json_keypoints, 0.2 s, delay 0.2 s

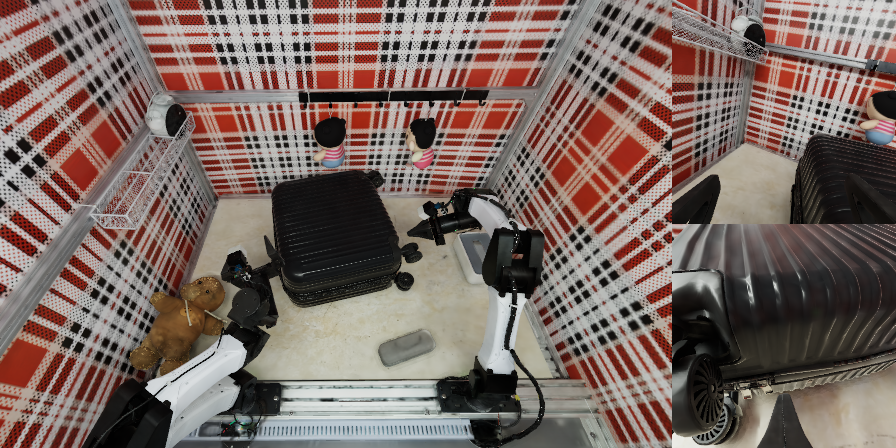R 424 -181 168, 1 91 -42, 100 1 5, 0. L 298 279 279, 93 33 16, 30 -93 21, 90. Camera -121 55 878, 64 0 -77, -1 -100 -1
{"right": {"points": [422.9, -290.4, 217.4, 413.7, -181.5, 167.0, 433.7, -181.2, 168.0]}, "left": {"points": [186.3, 239.8, 260.1, 314.3, 227.9, 290.3, 281.6, 330.9, 267.7]}}

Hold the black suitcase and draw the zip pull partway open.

{"right": {"points": [417.2, -262.0, 209.9, 403.9, -150.8, 165.7, 423.9, -150.4, 165.2]}}
